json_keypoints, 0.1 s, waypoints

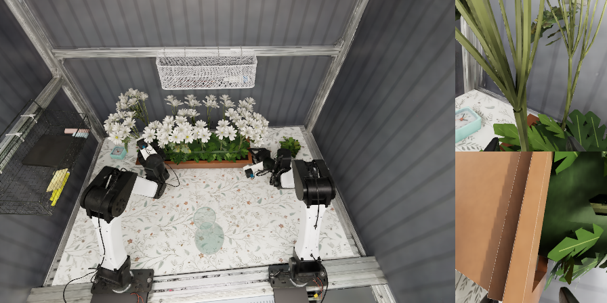R 502 -188 80, 74 64 -23, 15 17 97, 44. L 494 287 164, 86 50 3, 49 -86 15, 47. Camera -123 -39 880, 63 -3 -78, -3 -100 2
{"right": {"points": [413.4, -264.3, 107.4, 496.9, -193.2, 49.2, 506.8, -182.6, 111.4]}, "left": {"points": [390.5, 226.4, 160.2, 510.7, 258.0, 168.9, 477.8, 315.2, 158.6]}}

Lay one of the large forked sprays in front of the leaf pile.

{"right": {"points": [413.1, -264.1, 107.3, 496.9, -193.3, 49.0, 506.8, -182.5, 111.6]}, "left": {"points": [388.1, 229.3, 160.2, 504.0, 267.9, 167.4, 480.6, 309.4, 160.2]}}
